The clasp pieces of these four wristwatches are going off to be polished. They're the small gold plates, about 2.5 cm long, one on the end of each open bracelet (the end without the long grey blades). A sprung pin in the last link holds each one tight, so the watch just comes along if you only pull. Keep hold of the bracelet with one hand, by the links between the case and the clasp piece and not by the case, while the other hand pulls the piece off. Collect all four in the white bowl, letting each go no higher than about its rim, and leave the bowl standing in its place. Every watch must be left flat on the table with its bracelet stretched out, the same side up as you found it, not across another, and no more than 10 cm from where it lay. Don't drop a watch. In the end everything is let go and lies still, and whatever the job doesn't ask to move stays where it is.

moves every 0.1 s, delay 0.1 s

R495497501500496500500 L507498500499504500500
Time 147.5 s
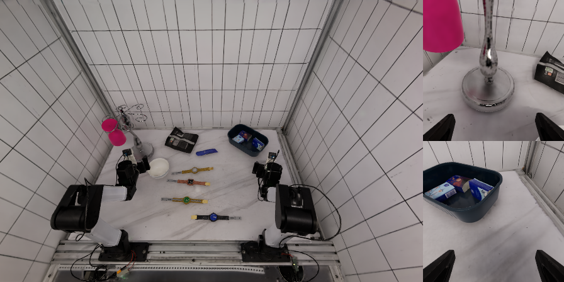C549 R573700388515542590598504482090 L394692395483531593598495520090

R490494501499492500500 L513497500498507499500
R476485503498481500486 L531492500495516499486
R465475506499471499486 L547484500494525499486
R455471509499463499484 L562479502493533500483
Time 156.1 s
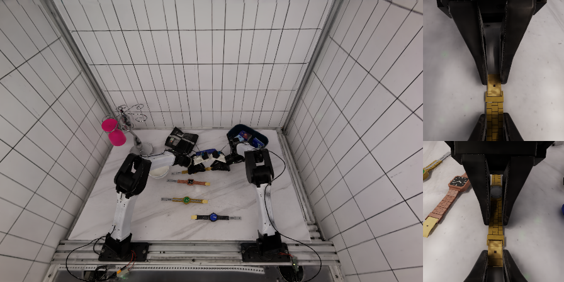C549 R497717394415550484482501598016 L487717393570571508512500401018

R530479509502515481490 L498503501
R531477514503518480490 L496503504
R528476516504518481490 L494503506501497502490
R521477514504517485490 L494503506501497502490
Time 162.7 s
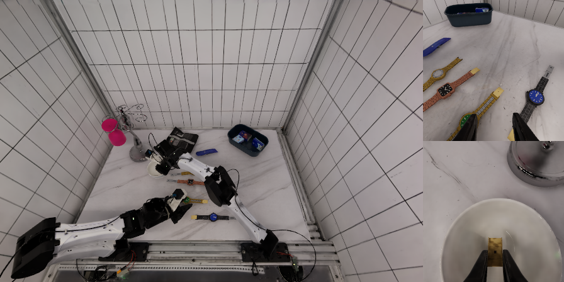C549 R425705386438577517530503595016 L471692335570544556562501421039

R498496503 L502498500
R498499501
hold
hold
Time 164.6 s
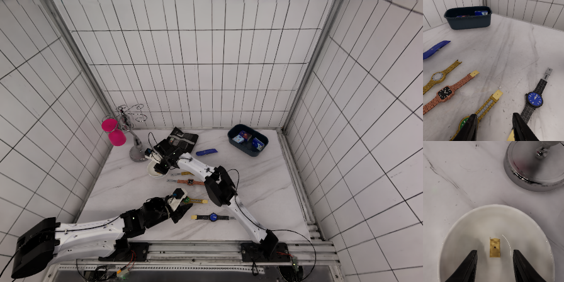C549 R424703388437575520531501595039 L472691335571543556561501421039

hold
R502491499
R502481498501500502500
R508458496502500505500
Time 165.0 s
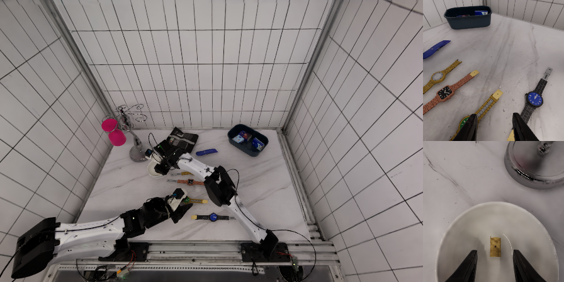C549 R424705387438576519531501595039 L472691335571543555561501421039

R514437492503499508500
R534430496505497512500
R553432504507496515500
R570456511506494514500
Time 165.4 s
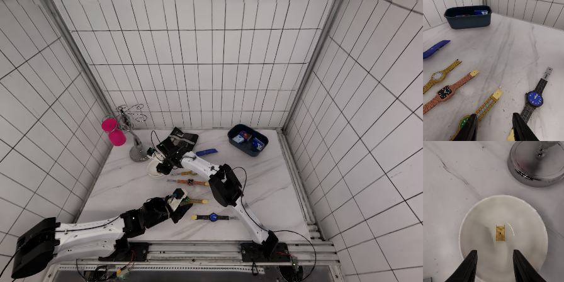C549 R432696383435574517530504595039 L472691335571543555561501421039

R573476516507493513500
R569491508507490512500
R566497497507488511500
R563493486508486511500 L501500507499504501500
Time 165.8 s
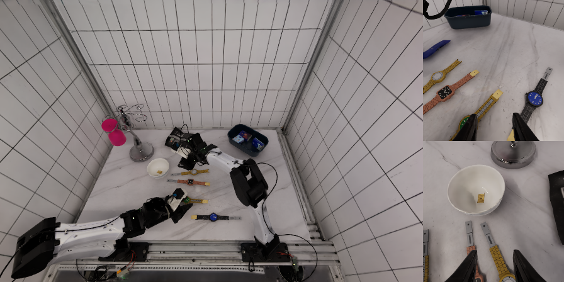C549 R460694387429569517529506595039 L472691335571543555561501421039

R561487479509486512500 L501501514498508503500
R560487471509486512500 L503503532495518508500
R559491466508486512500 L507504542494529511500
R552505463507486511500 L511507547493540514500
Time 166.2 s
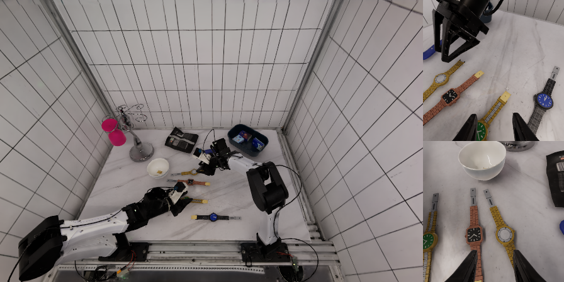C549 R483697381423563513522506597039 L471691345571549550557501418039

R547517462507486510500 L514510541493549515500
R525528471506488508500 L516521533493553517500
R507532481506490507500 L515531529493553518500
R493522493507492506500 L512547510493543514500
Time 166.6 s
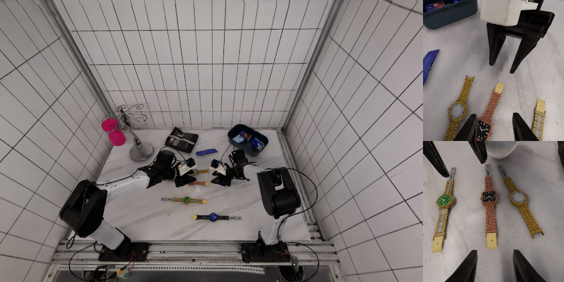C549 R499705370419558509515506599039 L477693370574564521524505403039

R490518497505494505500 L508556493493532511500
R491507498503496504500 L502550477492520507500
R493500498502497503500 L502535479494512503500
R495499497500497502500 L502516487497507500500
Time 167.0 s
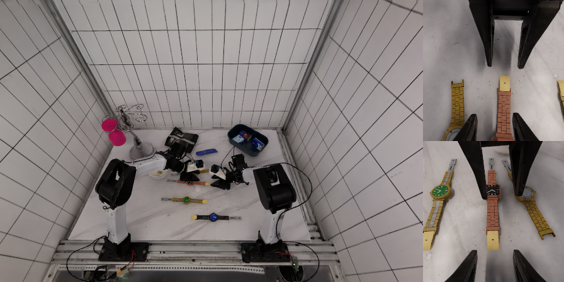C549 R497711370417555509511501599039 L481708374568573498495501400039

R496500495499497502500 L503506489497505498500
R496501494498497501500 L503505490497504498500
R496501494498498501500 L503505490496503498500
R497501494 L503505490496502499500
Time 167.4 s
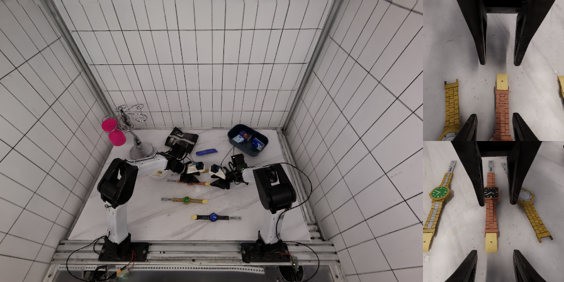C549 R497711371416554509511500599039 L481710373568573496492502400039

R498501496 L503505490496502499500
R500502497 L502505491496502499500
R500502498 L500505493497501499500
R501502498 L499504495
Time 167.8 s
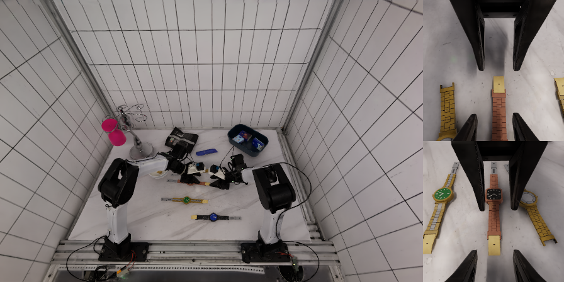C549 R496711370416553508509500600039 L482710372569572494490501400039

R501501498 L498503496
L498502498
hold
hold
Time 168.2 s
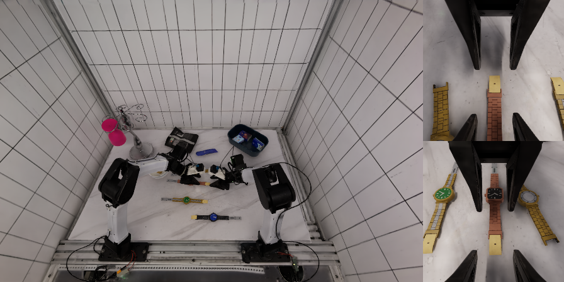C549 R496711369416554507509501600039 L481711371569572492490499401039

hold
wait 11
R497506502 L500506501
R494512502500499500500 L501512501500501500500
R493516503 L501516501
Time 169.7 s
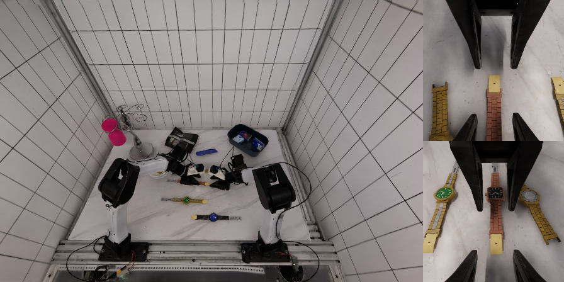C549 R496711369416554507509501600039 L481711371569572492490499401039

R492518503 L501520501
R495515505 L500522500
R496514505 L500521499
R498510505 L500515500
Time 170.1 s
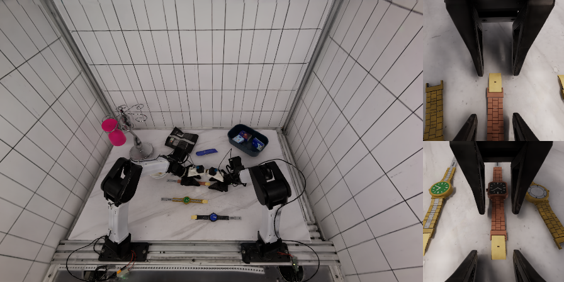C549 R494716369416554505507502600039 L482715371569572492490499401039

R499507503 L501510500
R500507502 L501507500
R500507501 L500507500
R500507501 L499507499
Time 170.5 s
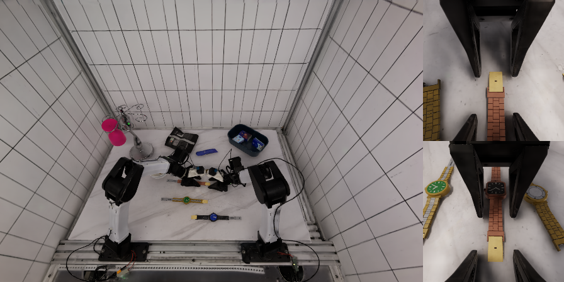C549 R494717370415553506507501600039 L482717371569572493490500401039

R500507501 L500508499
R500507500 L500507498
R501506499 L500505499
R501506499 L498505498
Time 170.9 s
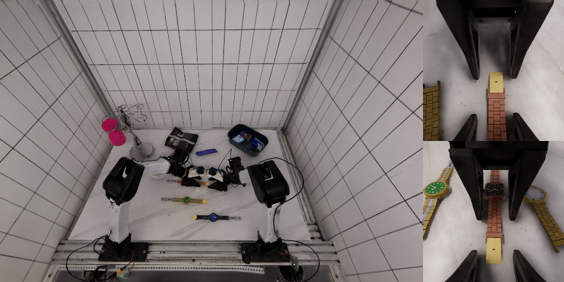C549 R493717370415552506507500600039 L482717371570571492489500401039

R502506499 L498505498
R502506499 L498505498
R502506499499501498461 L498505498498500502460
R502506499499501498461 L497505499498500502460
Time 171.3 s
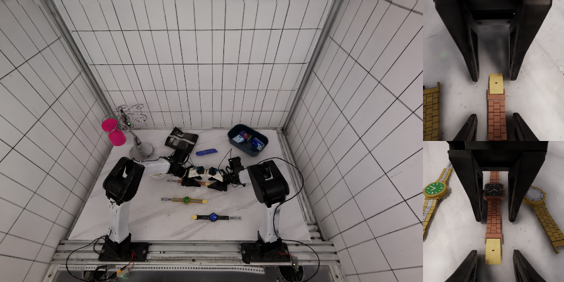C549 R493717370414551506507500600028 L483717371571570492488501401029

R502505499499501498484 L497505499499499503482
R503506498499501498485 L497505499499499503482
R503506498499501498485 L497505499499499503483
R503506498499501498485 L497505500499499503490
R503506498499501497490 L497505499499499503490
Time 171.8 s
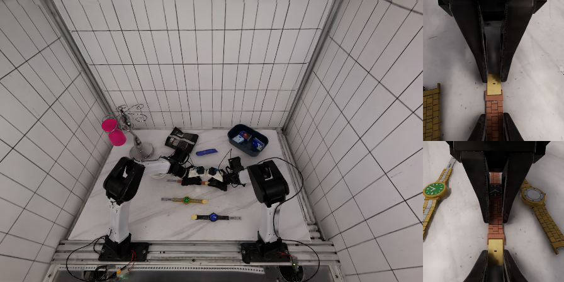C549 R493717370414551506507500600016 L483717371571570492488501401018

R503506498498501497490 L497504499499499503490
R503506498498501497490 L496505500499499503490
R503505498 L496505500499499503490
R502505499 L497505500499499503490
R502505499 L497505499499499503490
R502505499 L497505499499499503490
R502505499 L496505500499499503490
R502505498 L497504500499499503490
R506501498 L497504499499499503490
R510497498 L497504499
R515495497 L496504500
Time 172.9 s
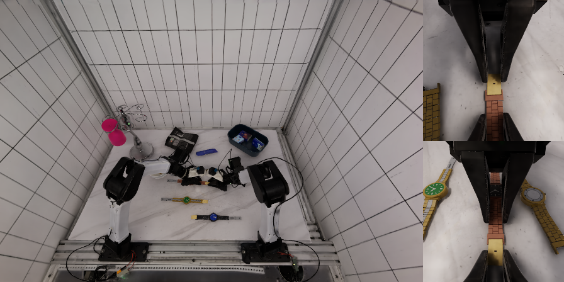C549 R493717370414551506507500600016 L483717371571570492488501401018

R520494496 L496505500
R525492495 L497504499
R528489497 L496504499
R529487498 L493504501499498502490
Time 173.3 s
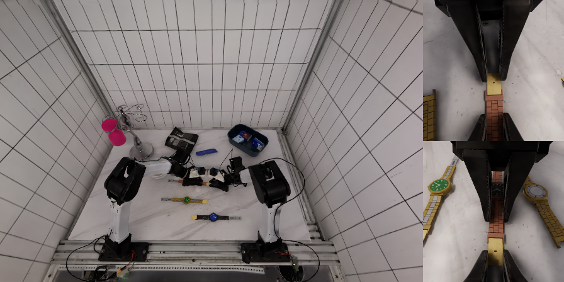C549 R496717369415553505506501600016 L484717370571570490486501401018

R528486499 L492504503499497503490
R519486498 L492504503499497503490
R513485498503498502490 L492504502499497503490
R508485500504498502490 L492504502499497503490
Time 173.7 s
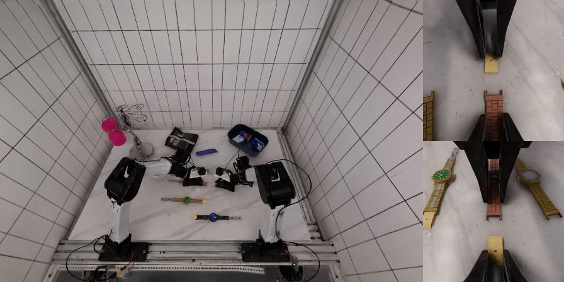C549 R503717368417555505509504600016 L484717370571570490485501401018

R505485502504499503490 L492504502499497503490
R503485503504499503490 L492504503499497502490
R502485504504499503490 L492504502499497503490
R502485504504500503490 L492504502499497503490
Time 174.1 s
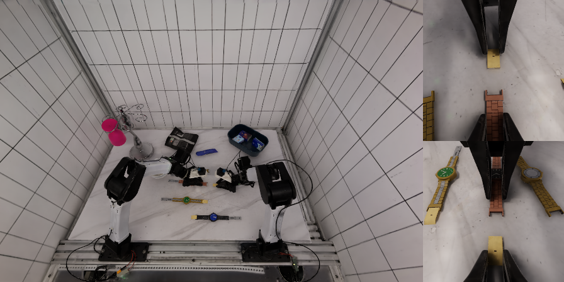C549 R505717368417555505508504600016 L484717370571570490485501401018

R502485504504500503490 L492504502499497503490
R501486505504500503490 L492504502499497502490
R499487505505499503490 L492504502499497503490
R498490504504499503490 L492504502499497503490
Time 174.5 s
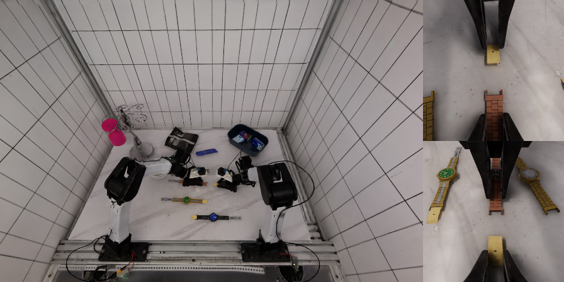C549 R506715368417555505509503600016 L484717370571570490485501401018

R498493503503499503490 L492504502499497503490
R498494503502499502490 L492504502499497502490
R498495502 L492504502499497503490
R498496503 L492504502499497503490
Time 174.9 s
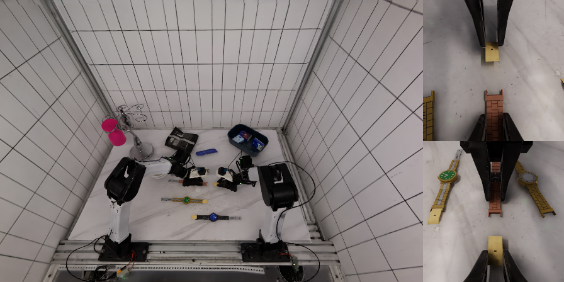C549 R506714368416554506508502600016 L484717370571570490485501401018

R498496503 L492504502499497503490
R499498502 L492504502499497503490
L492504502499497503490
L492504502499497503490
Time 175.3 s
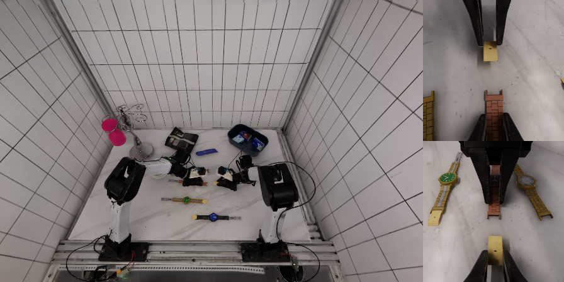C549 R505713369416553506508501600016 L484717370571570490485501401018

L492504503499497503490
L492504502499497503523
L492504502499497502523
L492504503499497503519
L493504505501497503500
L493504504500497503500
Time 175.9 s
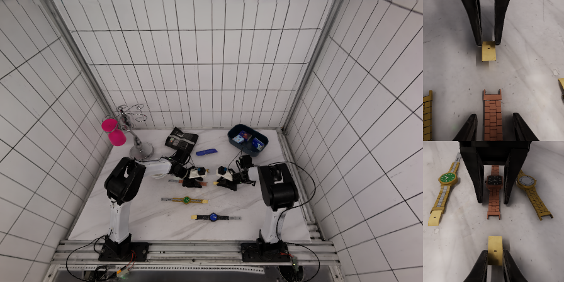C549 R505713369416553506508501600016 L484717369571570489485499401039

L493504505501497503500
L493496504501497503500
L493489505500497503500
R500492500 L493467504500497503500
R501484500 L493445504501497502500
R501463501 L492425492502497498500
R501446502 L495407482504498492500
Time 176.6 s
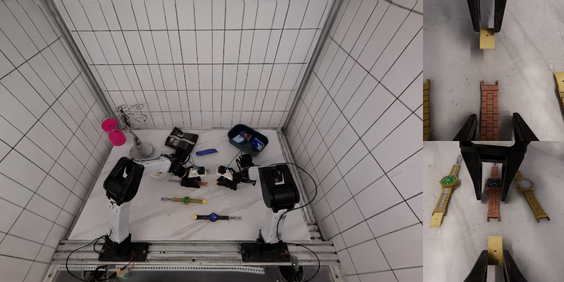C549 R505710369416553507508500600016 L481715369565575487488494401040

R483445511498504498490 L494414461506498486500
R465453517495508496490 L490435442504497483500
R447477524491512494490 L487462426501497482500
R439493531490516492490 L492471428503497479500
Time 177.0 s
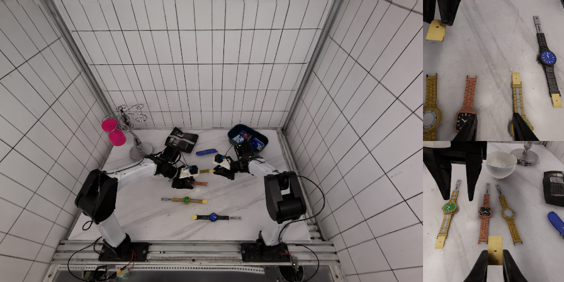C549 R498690374415552510508494599016 L473698355567574492494495400040

R437503539491520491490 L500475435506498477500
R436508544492523491490 L504477441508498475500
R433508540494524491490 L511487460509499477500
R432505536495524491490 L517496475508500479500
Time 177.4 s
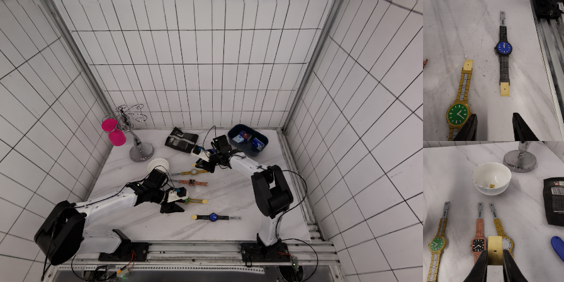C549 R475686381420559514518500598016 L465702330573568494499492400040

R430504527496524492490 L522493495508501482500
R430506521496525492490 L522488505509501483500
R432513513494525491490 L522478512511502484500
R433519509493524490490 L519474510511503486500
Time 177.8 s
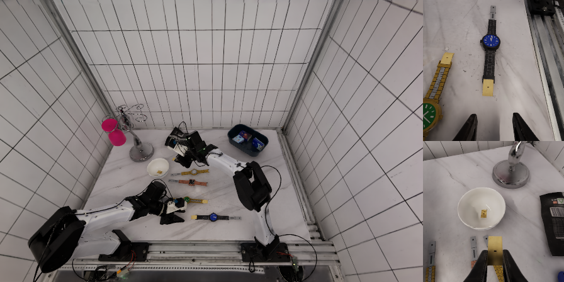C549 R449682387426562525531499595016 L466709324576564495501491400040

R441537509493523489490 L517473507510503487500
R449553509493521487490 L515474505508503488500
R470567509493518487490 L513475504508503489500
R486572509493514488490 L512476503507504489500
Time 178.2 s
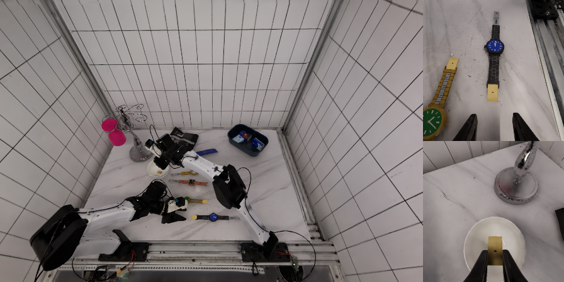C549 R425686387433567531543501590016 L467708326578562497502493400040

R501560508495511490490 L511478502507504490500
R502542511498509493490 L509482501505503492500
R501522511501507497490 L506488500503503494500
R500512511502506499490 L503494500501502497500
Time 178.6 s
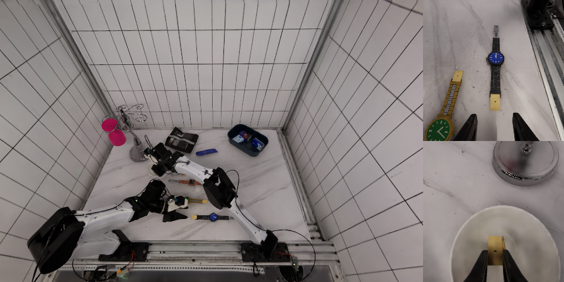C549 R423702386442575530549503587016 L470703326582557499499499400040

R501511510502505499490 L501498500
R500511509502505499490
R500511509502505499490
R500511509502505499490
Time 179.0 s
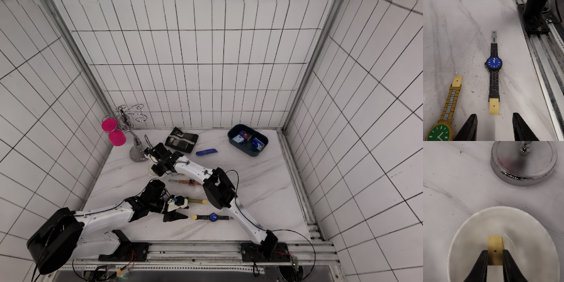C549 R423702386442576531550503587016 L470702326584554497497499400040

R500510508502504499490
R499509506
R499504504
R499499502
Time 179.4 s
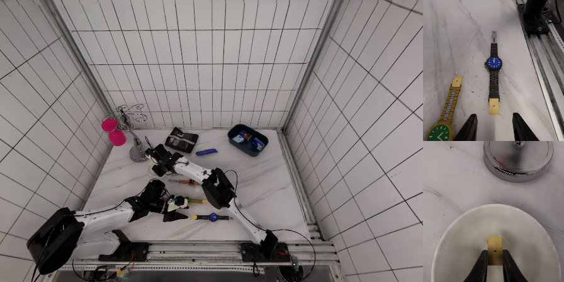C549 R424706388445576534553501585016 L470702326584554497497499400040

R498496501
R499496500
R500497499
hold
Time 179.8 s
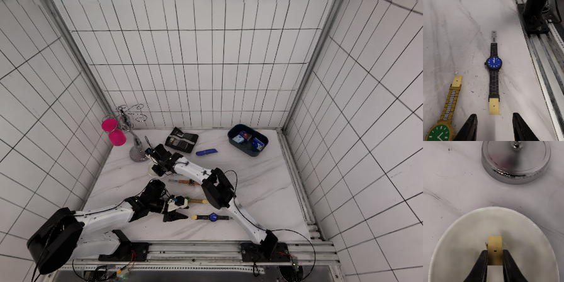C549 R423705389444575535554500584016 L470702326584555497497499400040

hold
hold
hold
hold
R501500499499499500525
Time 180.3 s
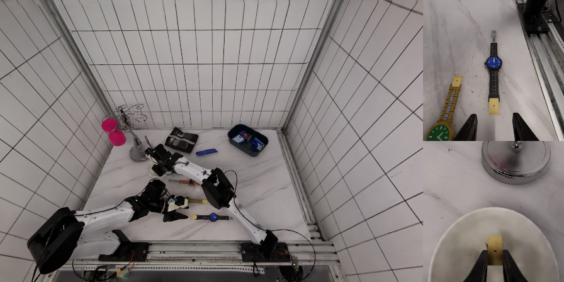C549 R423705389444575535554500584016 L470702326584555497497499400040

R501500499499499500525
R500500499499499500521
hold
hold
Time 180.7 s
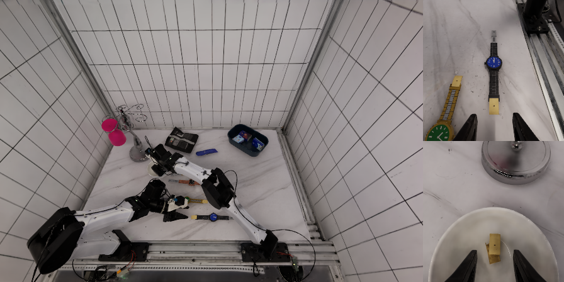C549 R423705389444575535554500584040 L470702326584555497497499400040

hold
hold
R501491498500500500500
R502483497501500501500
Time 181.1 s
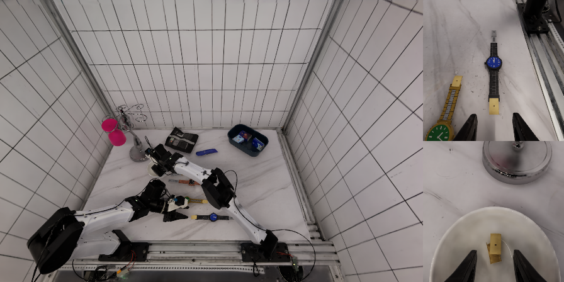C549 R423705389444576534553501585040 L470702326584555497497499400040

R506460495503500504500
R510436493505500507500
R530430483505496508500
R546433475506492509500
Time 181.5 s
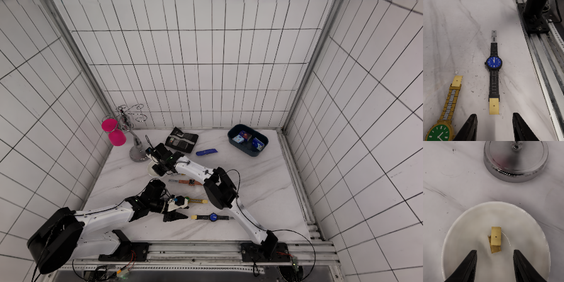C549 R426699386444575534553501585040 L470702326584555497497499400040

R561460469504488506500
R564479473505486506500
R562495472504484505500
R560502467504482504500
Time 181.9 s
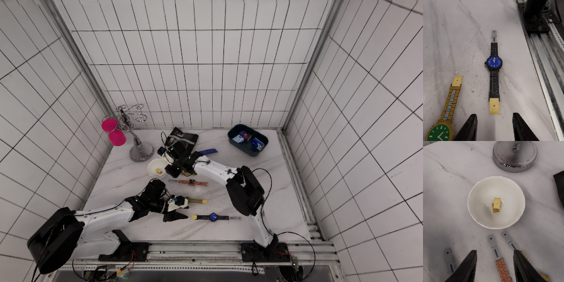C549 R448689375439574529545503589040 L470702326583555497497499400040

R555499459504481505500
R551496454505480505500
R546496446505480505500 L503509500
R543499442504480505500 L506518500
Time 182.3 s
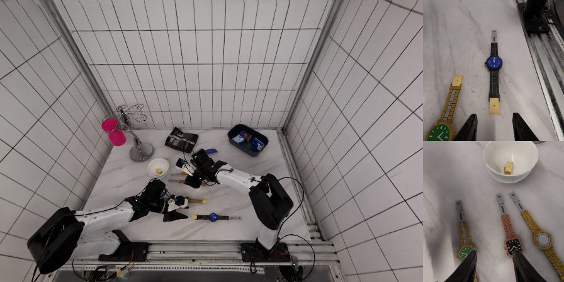C549 R467692363436574520533504594040 L470702326583555497497499400040

R541504436503481504500 L508523500
R540508434503481503500 L507523498
R535519435502482502500 L505513499502499498500
R531530436501483500500 L503504501503499497500
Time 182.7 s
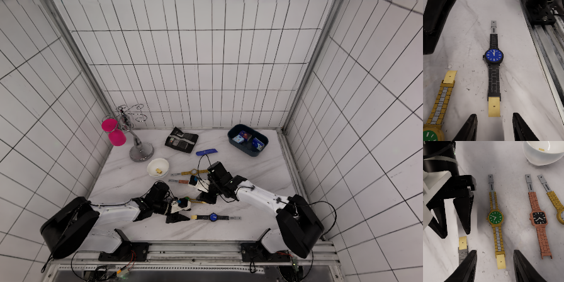C549 R483693341430571509515501599040 L472710326582557496497497400040

R516542453499487500500 L502499501502499497500
R502545469500490500500
R492534487501494502500 L499503497
R488522497503497504500 L498504496
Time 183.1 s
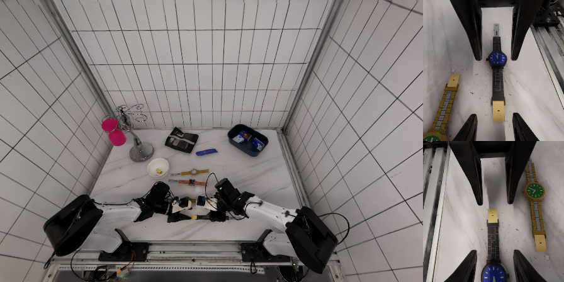C549 R490705326432573500504504600040 L473709327584555498497500400040

R489507503504499505500 L498504496
R492501503503499504500 L499502497
R496500501
R498503499
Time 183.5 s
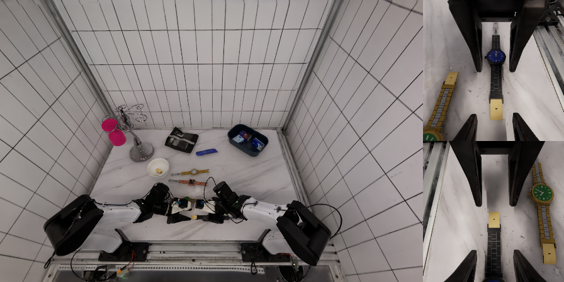C549 R488710326430572500501501600040 L473710326584555498498499400040

R500504498
R500504498
R501504497
R501503497
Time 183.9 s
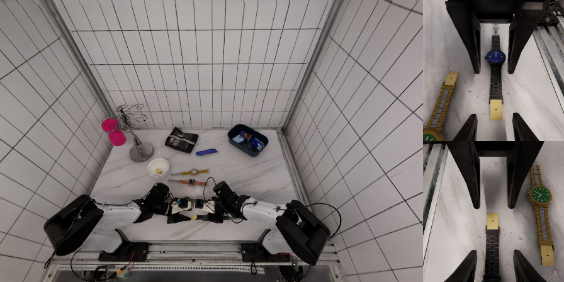C549 R487710326430571501501500600040 L473710326584555498498499400040

R501502497
R500501498
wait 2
R499506499 L502506499
R499512499 L504512498500501500500
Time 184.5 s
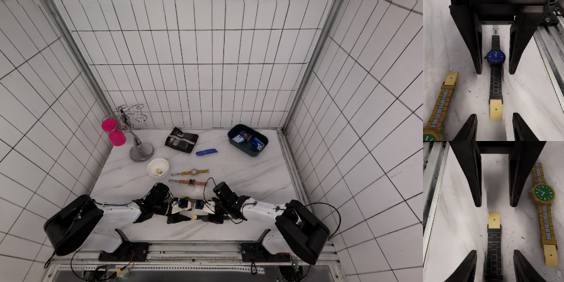C549 R487711326430571500501501600040 L473710326584555498498499400040

R499515499 L505516499
R498513501 L505514502
R496509503 L505509505503500498500
R496508504 L504507506504500498500
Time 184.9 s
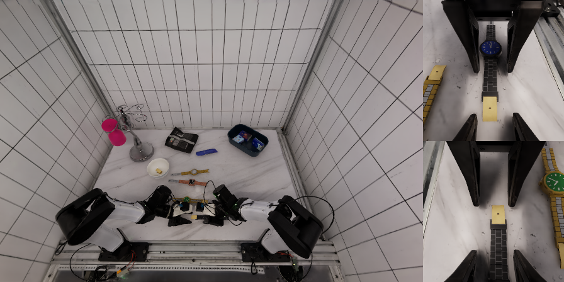C549 R488716325431572498500503600040 L474716324583556495496497400040

R497504504 L503505504503500499500
R500504502 L500505502
R502504500 L498505500
R503504500 L498504500
